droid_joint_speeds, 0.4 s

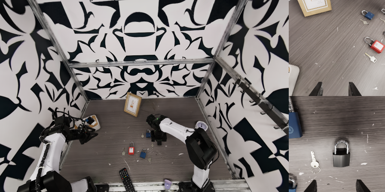R joints 36 107 78 -62 2 38, 277 -112 68, 1 -5 -100, -3 -100 5, 53. L joints 25 75 63 -62 42 69, 282 306 201, 44 -55 -71, -77 -64 2, 37. Camera -62 -17 877, 70 0 -72, -2 -100 -2

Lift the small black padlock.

[-0.07, 0.02, -0.06, 0.06, -0.03, -0.07, 0.44, 0.00, 0.00, 0.00, 0.00, 0.00, 0.00, 0.60]
